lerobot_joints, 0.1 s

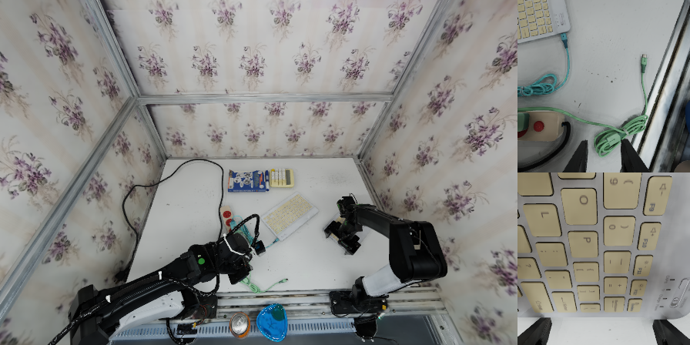R joints 1 90 44 -47 -3 51, 216 -287 14, -6 7 -100, -76 -65 0, 90. L joints -60 52 37 -42 4 5, 108 91 123, 22 -49 -84, -92 -40 -1, 26. Camera -131 71 892, 65 -3 -76, -3 -100 1
{"right_j1.pos": 1.4, "right_j2.pos": 90.5, "right_j3.pos": 43.9, "right_j4.pos": -47.5, "right_j5.pos": -3.4, "right_j6.pos": 51.3, "right_grip.pos": 100, "left_j1.pos": -59.6, "left_j2.pos": 52.2, "left_j3.pos": 37.1, "left_j4.pos": -42.4, "left_j5.pos": 3.9, "left_j6.pos": 5.2, "left_grip.pos": 29}

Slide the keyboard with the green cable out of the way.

{"right_j1.pos": -3.3, "right_j2.pos": 93.3, "right_j3.pos": 47.3, "right_j4.pos": -45.8, "right_j5.pos": 0.1, "right_j6.pos": 41.9, "right_grip.pos": 100, "left_j1.pos": -59.6, "left_j2.pos": 52.2, "left_j3.pos": 37.1, "left_j4.pos": -42.4, "left_j5.pos": 3.9, "left_j6.pos": 5.2, "left_grip.pos": 29}
